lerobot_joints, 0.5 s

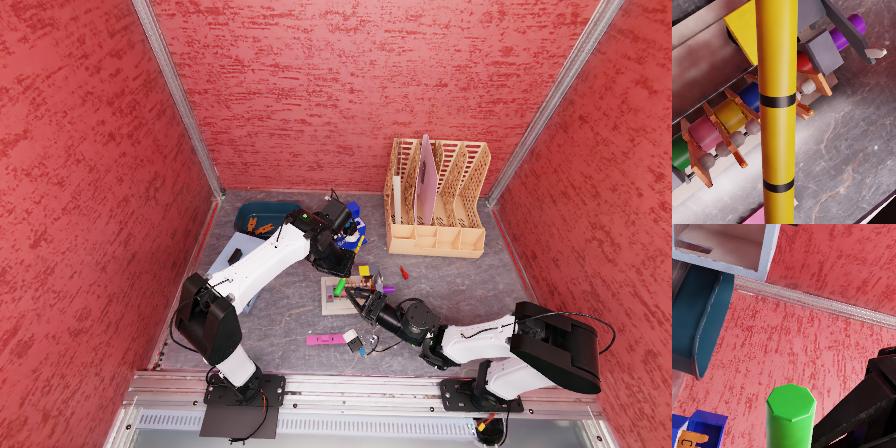R joints 64 86 20 65 7 -102, 196 40 183, 55 83 -3, -18 15 97, 42. L joints -36 92 84 -64 18 -14, 250 54 193, 5 -42 -90, -45 -82 36, 7. Camera -135 86 872, 63 0 -77, 2 -100 2
{"right_j1.pos": 63.6, "right_j2.pos": 86.5, "right_j3.pos": 19.7, "right_j4.pos": 65.2, "right_j5.pos": 6.8, "right_j6.pos": -102.1, "right_grip.pos": 48, "left_j1.pos": -35.9, "left_j2.pos": 92.1, "left_j3.pos": 84.0, "left_j4.pos": -63.9, "left_j5.pos": 18.2, "left_j6.pos": -13.5, "left_grip.pos": 8}

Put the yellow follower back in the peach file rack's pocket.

{"right_j1.pos": 64.0, "right_j2.pos": 91.9, "right_j3.pos": 24.1, "right_j4.pos": 66.8, "right_j5.pos": 8.2, "right_j6.pos": -101.1, "right_grip.pos": 48, "left_j1.pos": -35.9, "left_j2.pos": 92.1, "left_j3.pos": 84.0, "left_j4.pos": -63.9, "left_j5.pos": 18.2, "left_j6.pos": -13.5, "left_grip.pos": 0}
